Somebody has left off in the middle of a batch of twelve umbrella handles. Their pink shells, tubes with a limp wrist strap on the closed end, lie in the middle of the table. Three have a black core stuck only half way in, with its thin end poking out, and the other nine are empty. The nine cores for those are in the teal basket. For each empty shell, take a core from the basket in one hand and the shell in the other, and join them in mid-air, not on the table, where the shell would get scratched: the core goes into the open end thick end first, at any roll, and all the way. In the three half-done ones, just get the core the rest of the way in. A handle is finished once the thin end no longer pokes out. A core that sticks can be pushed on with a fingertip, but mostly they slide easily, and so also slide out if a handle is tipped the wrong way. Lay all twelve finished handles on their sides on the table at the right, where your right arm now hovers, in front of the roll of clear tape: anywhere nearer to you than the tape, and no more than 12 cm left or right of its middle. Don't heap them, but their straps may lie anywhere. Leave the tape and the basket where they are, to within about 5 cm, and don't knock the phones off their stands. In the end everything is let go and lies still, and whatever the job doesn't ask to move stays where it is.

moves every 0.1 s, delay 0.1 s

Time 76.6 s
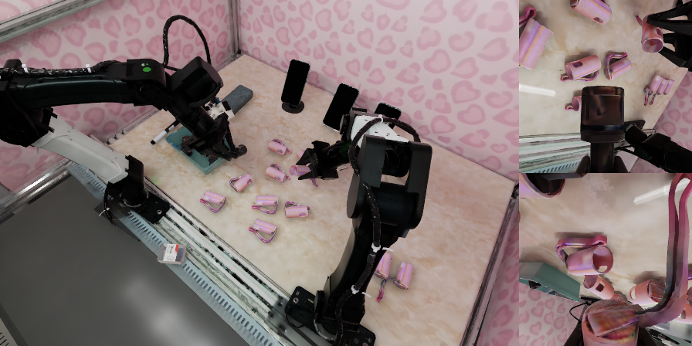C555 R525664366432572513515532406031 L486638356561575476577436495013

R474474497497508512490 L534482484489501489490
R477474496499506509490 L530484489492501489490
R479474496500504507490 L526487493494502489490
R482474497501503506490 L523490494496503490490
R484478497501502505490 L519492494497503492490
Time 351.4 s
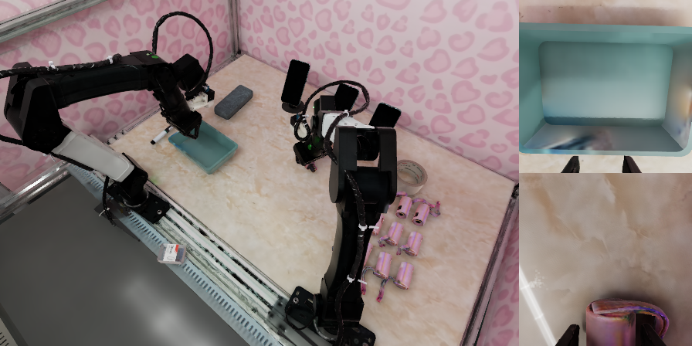C555 R535681392482593532588501548040 L449658397512598514576500435028

R502503498
R502503498
R501502498
R500502498
R500502498
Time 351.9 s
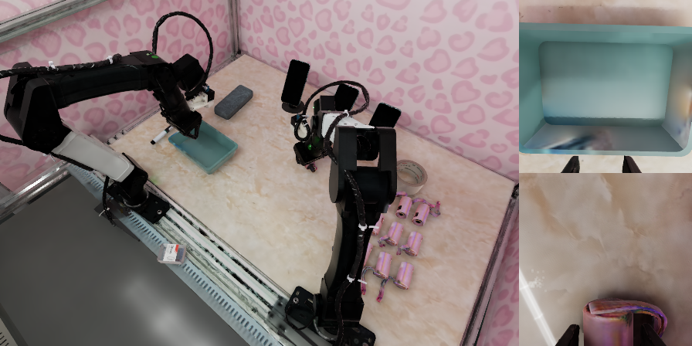C555 R535681392483593532588500548040 L449658397512598514576500435028

R500502498
R500501498
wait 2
R500500499500499500461
R500500499500499500461
R500500500500499500471
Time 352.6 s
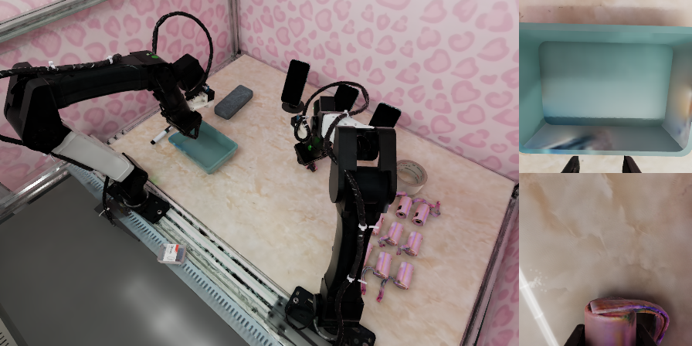C555 R535682392483593531588500548030 L449658397512598514576500435028

R500500500500499500471
R500500500500499500471
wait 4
R500485500498498495490
R501469500495497490490
R501459500493495483490
R502455500493494479490
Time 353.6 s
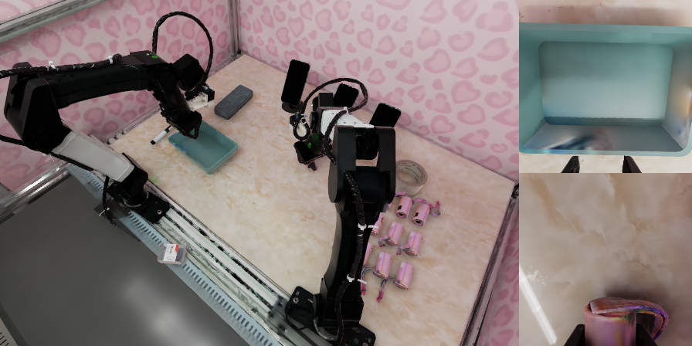C555 R535676393488595529586495551030 L449658397512598514576500435028

R504463493490493476490
R508471488487494475490
R512476485486494474490
R515475484486493474490
R518474482486493473490
